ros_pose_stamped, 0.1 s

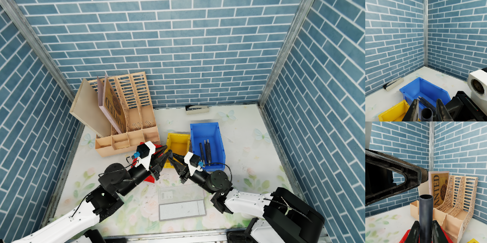R 257 -5 263, 56 79 25, 81 -58 0, 14. L 254 13 325, 63 -77 3, -77 -63 0, 20. Camera -61 -36 888, 62 -2 -79, -6 -100 -2
right_pose: {position: {x: 0.2574, y: -0.0046, z: 0.2633}, orientation: {x: -0.546, y: -0.282, z: -0.702, w: 0.361}}
right_gripper: {position: 0.0137}
left_pose: {position: {x: 0.2537, y: 0.0129, z: 0.3254}, orientation: {x: 0.629, y: -0.296, z: 0.649, w: 0.309}}
left_gripper: {position: 0.0196}

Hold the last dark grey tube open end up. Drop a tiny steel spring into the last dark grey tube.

right_gripper: {position: 0.0000}
left_pose: {position: {x: 0.2480, y: 0.0329, z: 0.3289}, orientation: {x: 0.643, y: -0.304, z: 0.632, w: 0.307}}
left_gripper: {position: 0.0206}
